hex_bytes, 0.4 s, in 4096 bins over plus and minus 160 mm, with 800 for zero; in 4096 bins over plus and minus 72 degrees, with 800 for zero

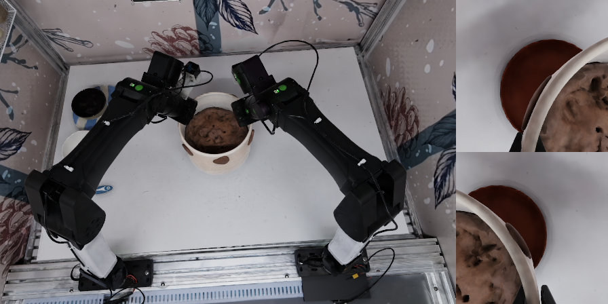R 41 664 380, -19 89 41, 91 1 41, 10. L -120 670 389, 27 88 38, 86 -5 -51, 10. Camera 840, -1 93 36, 100 1 0

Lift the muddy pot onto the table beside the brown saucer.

4CD6D363581080A7DDFFF4F8A2566181A8017DFFFF
